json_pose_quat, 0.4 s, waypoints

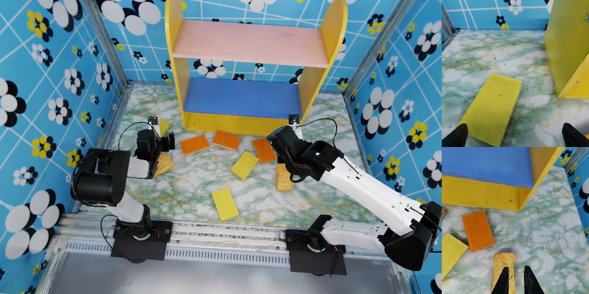R 256 -198 221, 73 -21 -65, -6 -97 24, 17. L 376 302 79, 91 4 -41, 3 -100 -1, 94. Camera -175 25 871, 53 2 -85, 6 -100 1
{"right": {"position": [0.256, -0.198, 0.221], "rotation": [0.125, 0.907, 0.021, 0.400], "gripper": 0.017}, "left": {"position": [0.376, 0.302, 0.079], "rotation": [0.014, -0.840, -0.010, -0.542], "gripper": 0.094}}

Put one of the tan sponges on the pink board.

{"right": {"position": [0.229, -0.197, 0.184], "rotation": [0.077, 0.875, -0.143, 0.456], "gripper": 0.089}}
